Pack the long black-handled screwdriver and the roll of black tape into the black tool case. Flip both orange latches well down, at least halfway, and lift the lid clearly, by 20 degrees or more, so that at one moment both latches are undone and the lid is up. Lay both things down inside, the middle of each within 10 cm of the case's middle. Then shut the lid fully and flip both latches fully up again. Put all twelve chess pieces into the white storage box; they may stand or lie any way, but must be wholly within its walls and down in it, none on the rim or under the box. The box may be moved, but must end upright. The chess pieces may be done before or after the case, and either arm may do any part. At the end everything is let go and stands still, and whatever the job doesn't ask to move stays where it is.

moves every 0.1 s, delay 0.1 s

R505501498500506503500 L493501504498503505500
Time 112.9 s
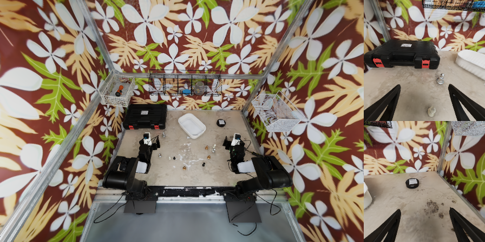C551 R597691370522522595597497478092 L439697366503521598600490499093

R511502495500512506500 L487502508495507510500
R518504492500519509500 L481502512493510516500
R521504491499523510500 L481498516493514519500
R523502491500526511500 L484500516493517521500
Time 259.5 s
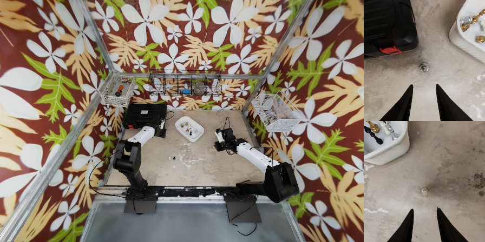C551 R567702362487590541596502527045 L455702380513589544598495481045

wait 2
R499508505 L501509507
R498516510 L502517512
R496526515 L504526518
R496535516 L504532522
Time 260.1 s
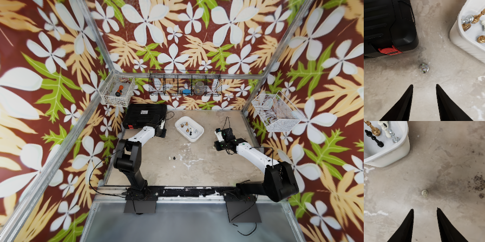C551 R567704364486590542596502527045 L456705382513590543598495481045

R496535517 L505531524
R496532518 L505526525
R496526517 L505519524504499500500
R497523514 L505514523504499500500
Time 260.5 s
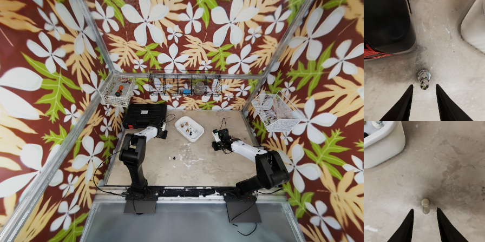C551 R565714369487591540596502527045 L456716385512591540598495481045

R499516509500500501460 L504506520505499500460
R500511505500500500460 L503501516504500499460
R501508501499500500476 L503499512504500499476
R500508499498499500490 L503500510503500500485
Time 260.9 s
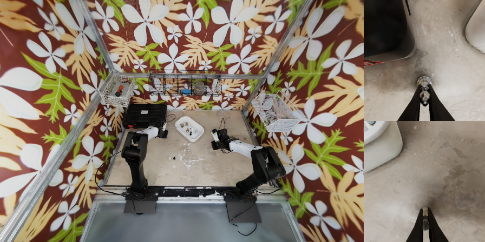C551 R565716372486589543596502526011 L457718388512590541598495481016

R501509497498499499490 L502500510502500500485
R501509497497499499490 L502501509502499500485
R501508497 L502501508
R501508497 L501500505
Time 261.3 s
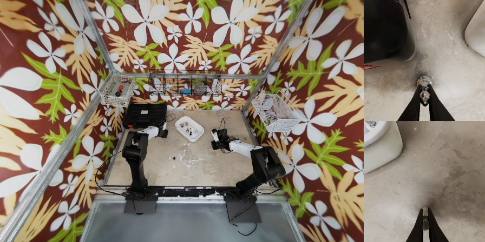C551 R565716372486589543596502526011 L457718389513590543598495481016

R499490496 L503484501
R498473495 L505468498
R496460495 L506458496
R496449498 L506452492
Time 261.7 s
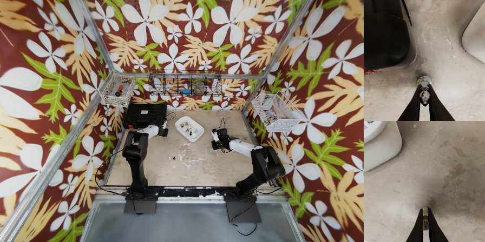C551 R565712372487591539596502526011 L458712391513589543598495481016

R496458499 L505461490
R497474496 L502475490
R498488494 L500488490
R498490496 L499494490
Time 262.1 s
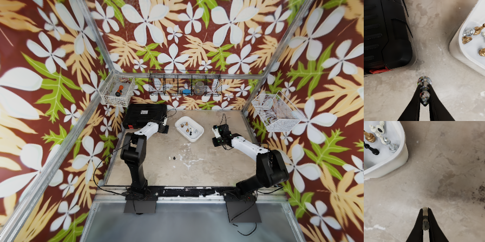C551 R565706371487591539596502526011 L459706391513589544598495480016

R497488499 L500492493
R497487502503500501490 L500492494
R498488504504500501490 L500491495
R499492503 L500491498
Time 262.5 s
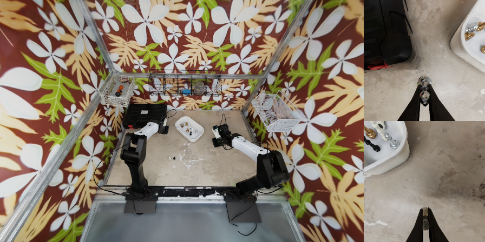C551 R564704371487591539596502527011 L459705389512590542598495481016

R499497502 L500494499
hold
hold
hold
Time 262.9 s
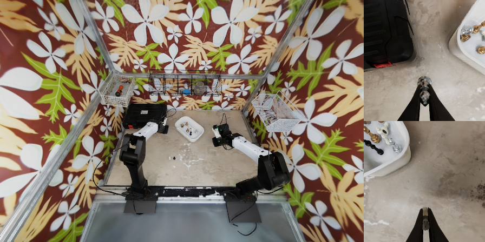C551 R564703371487591540596502527011 L459703389512589543598495482016

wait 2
L514494499500506500490
L527487499501512499490
L532483499501514499490
L537484499502517499490
L539487497501519499490
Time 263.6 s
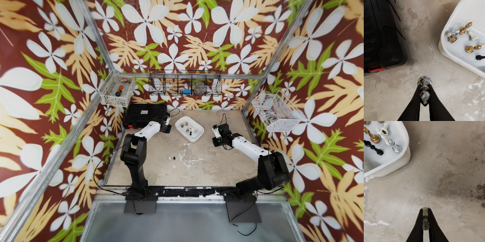C551 R564703371487590541596502527011 L467699390517588544596495472016

L539491496500520499490
L543496497500521499490
L544502497499521499490
L542510496498520500490
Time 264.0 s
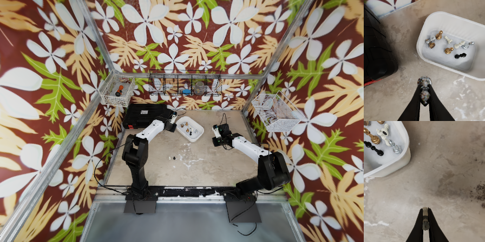C551 R564703371486590541596502527011 L482693390527586543588495453016

L544514495497520500490
L544514496497521500490
L543512497498520500490
L544511497499521500490
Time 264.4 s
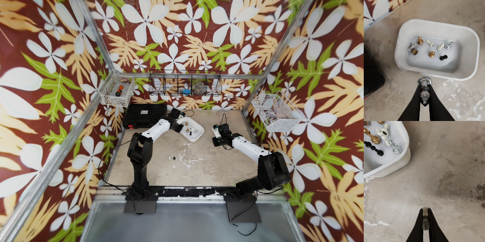C551 R564703371486590541596502527011 L494693390534586538579495439016

L545511495499521500490
L543512496498520500490
L544515496498520500490
L544519496498521500490
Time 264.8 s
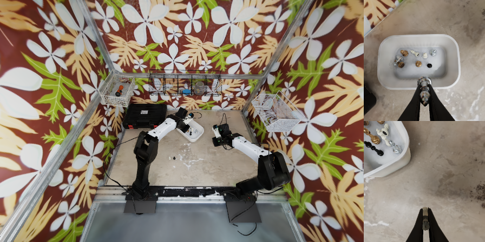C551 R564703371486590541596502527011 L508693390541585533567496426016

L540522495498520500490
L533532496497515500490
L526540498497510500490
L519544502497506500490
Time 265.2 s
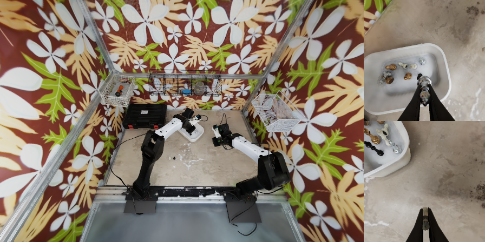C551 R564703371486590541596502527011 L519700389544586525556496417016

L516543506499504499490
L512531506500503499490
L508521504500503498490
L506516501499503499525
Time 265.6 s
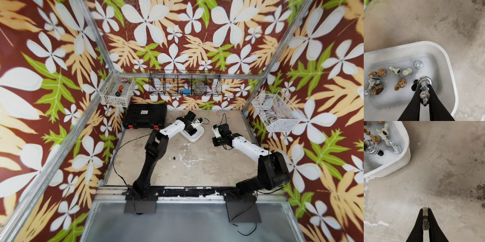C551 R564703371486590541596502527011 L522705391545586525555496417018

L504516500499503499525
L503517499498503500521
L503517499498503500500
L502517498498502500500
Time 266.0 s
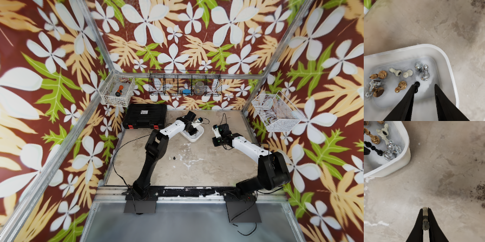C551 R564703371486590541596502527011 L522706391545585525555496416040

L501513498
L500506498
hold
hold
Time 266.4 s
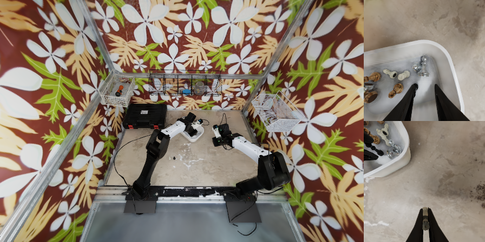C551 R564703371486590541596502527011 L523709391546586524553495416040

L498487498
L496474497499501501500
L490465492499501501506
L485455488500501501506
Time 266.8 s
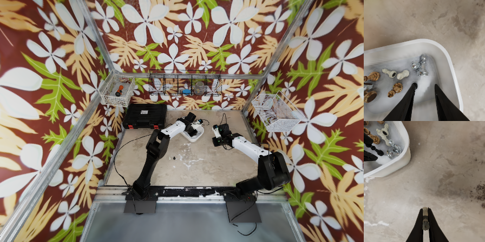C551 R564703371486590541596502527011 L522707390545587521552494415044

R490493507501497501490 L476462478
R479486514502493502490 L468466471501501500500
R474482517503491503490 L467474472
R470484519504489503490 L468480477503501499500
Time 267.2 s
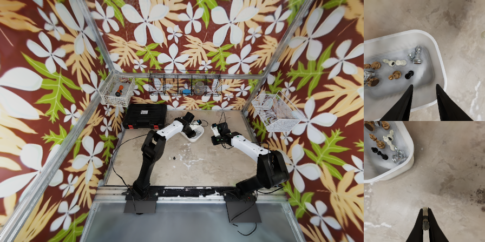C551 R559699376484589544595503531011 L515702381543588518551493414046

R468489517503488503490 L470484480504501498500
R467492518502487503490 L471487479504501498500
R464494520503487504490 L471484479504501498500
R463495523504486505490 L472483479505501497500
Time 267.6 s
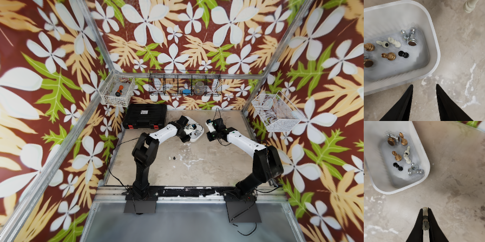C551 R549696382477587544591504541011 L505704372542589516550492414046

R463497522505487505490 L473484480505501498500
R461497524505487505490 L472486479504501498500
R459496525506486505490 L471487478504501498500
R460495525506487505490 L471489478504501498500
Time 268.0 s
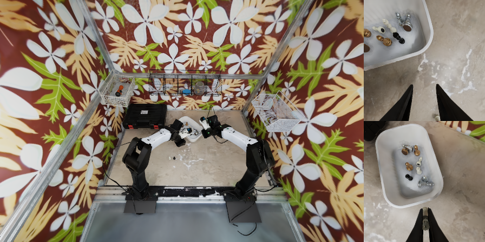C551 R537696389469584544585505552011 L496704363542589516549493413046

R460496525506486505490 L470489477504501499500
R460496525506486505490 L471490477504501498500
R461497524506486505490 L472491477503501499500
R461497524506486505490 L471493475
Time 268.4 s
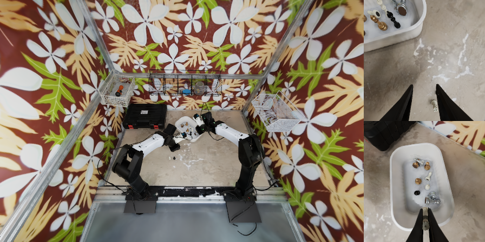C551 R525695397460581544579505562011 L486704354542589516548493413046

R460498523506485505490 L471494474502502499500
R461497523506485505490 L471495473
R461499522505486505490 L471496473
R461499521504487505490 L472497472500502500500
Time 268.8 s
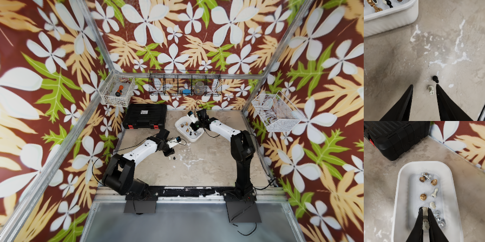C551 R513695405452576543570504571011 L477704347543588518547495412046

R461504520504486504490 L475498473
R463511518504486504490 L478498476
R470525512501489502490 L482498479499502501500
R476535509499492501490 L484498481
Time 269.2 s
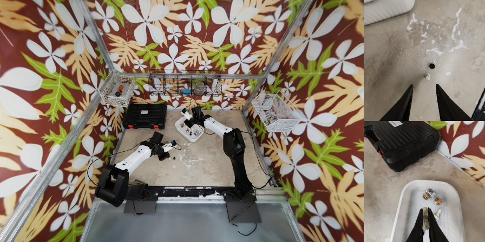C551 R501696413445572542562502578011 L470705341543589518546495411046

R482536506499495501490 L489497486
R486532506500496502490 L493497489
R490517505502497502490 L496497492
R493505504502497503490 L497497493
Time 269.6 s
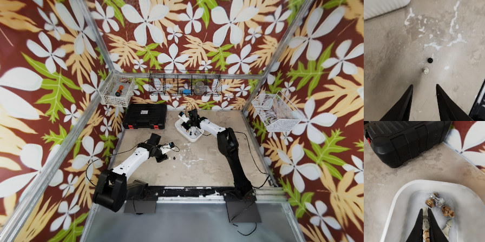C551 R498708414445574538560504580011 L469705339542589517545496411046

R494498503503498503530 L497497494
R495497502502498503530 L497496494
R495499501501498502523 L497497495
R496500500 L498499497
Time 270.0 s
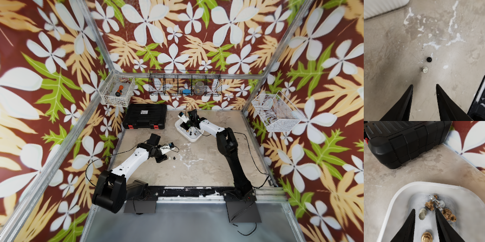C551 R497707415444573539560503580040 L468704337543589517545495411046

R497501499 L499500498
R497501500
R498502500
R499502500
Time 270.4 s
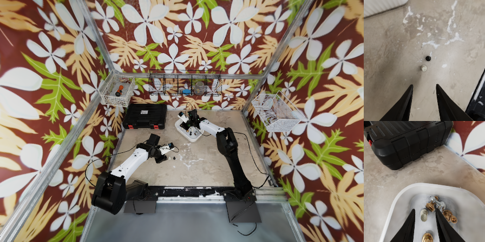C551 R496707415442572539559504581040 L468704337543589516545494411046

R502487499500502500500
R504472497500504499500
R511459494499507499506
R518448491499510499506
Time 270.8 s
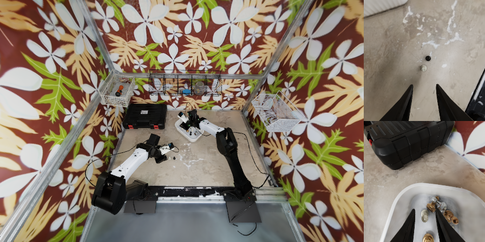C551 R497706414444573538560505580044 L468704337543589516545494411046

R531449486500513499500
R542457481500514499500
R548473478499514498500
R550483482499515498500
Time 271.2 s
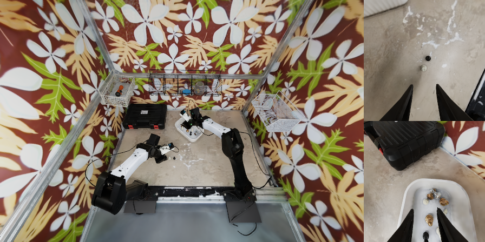C551 R505696406448575541566505575045 L468704337543589516545494411046

R551487485500515499500
R552484486501515499500
R551480486502515500500
R549477486503515500500
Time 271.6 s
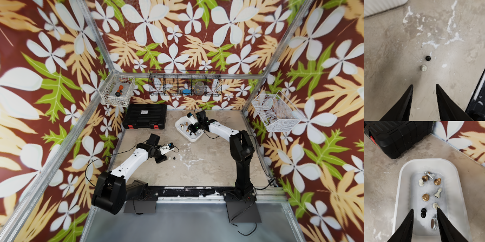C551 R519697400455577544574505567045 L468704337543589516545494411046

R548479485503514500500
R549482484502514500500
R550485483501514499500
R549487482501514499500
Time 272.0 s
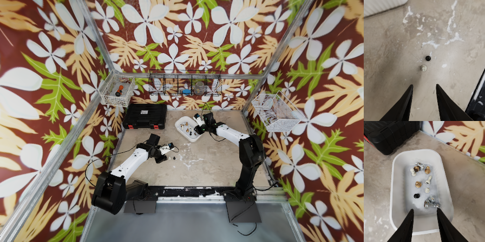C551 R531694395459578548580505560045 L468704337543589516545494411046

R549488481501514499500
R550488479501514499500
R549489479500514498500
R549489479500514498500
